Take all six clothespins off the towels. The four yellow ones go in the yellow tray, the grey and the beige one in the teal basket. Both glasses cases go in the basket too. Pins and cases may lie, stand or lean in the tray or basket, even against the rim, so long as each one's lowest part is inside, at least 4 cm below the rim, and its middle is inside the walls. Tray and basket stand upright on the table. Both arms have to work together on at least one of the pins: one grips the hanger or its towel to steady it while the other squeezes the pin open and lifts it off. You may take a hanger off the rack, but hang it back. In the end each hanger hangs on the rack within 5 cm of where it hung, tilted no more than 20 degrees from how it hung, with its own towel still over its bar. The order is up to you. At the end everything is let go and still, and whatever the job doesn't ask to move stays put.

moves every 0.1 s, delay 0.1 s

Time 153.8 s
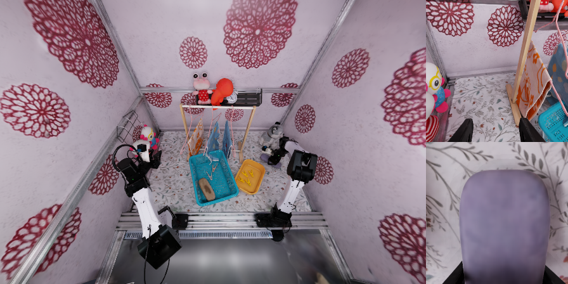C551 R613722376487599509563501578064 L418650352520520596598498480048

R500500500500500500494
R500500501500500500494
R500500500500500500504
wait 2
R499490495498500501500
R498480489495500501500
R498461488495500501500
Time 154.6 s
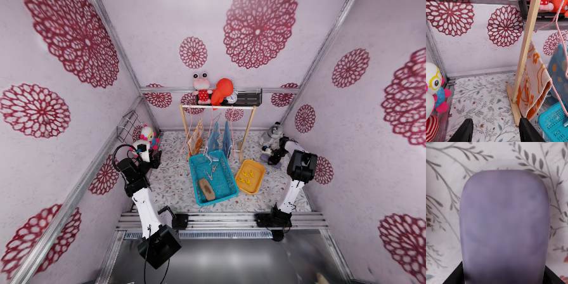C551 R613722375486599507563503578064 L418650352520520596598498480048

R498444489496500501500
R498433494500502500500
R497427495503503500500
R482436479506507499500
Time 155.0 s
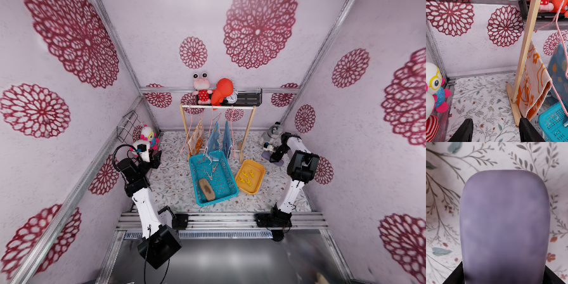C551 R614709376486599506563504577064 L418650352520520596598498480048

R466445464508509499500
R450458445506511500500
R445465443506512500500
R448472443506514499500
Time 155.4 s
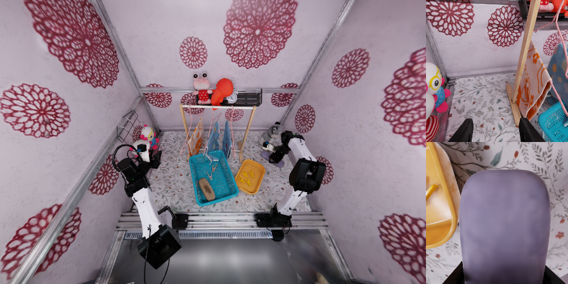C551 R600696361488599510568501573064 L418650352520520596598498480048

R450476443505515499500
R452477443505517499500
R453478443506518499500
R453479443505520499500
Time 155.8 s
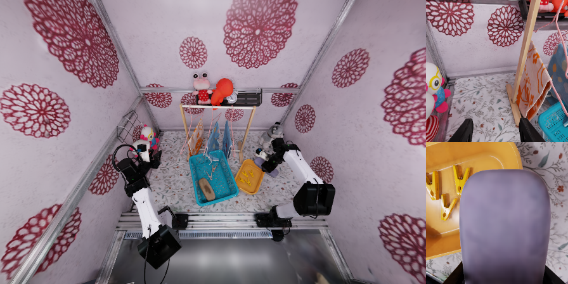C551 R584691344491599514573497568064 L418650352520520596598498480049

R454481443505522499500
R451483448505524499500
R450485452506525500500
R445487459505525500500
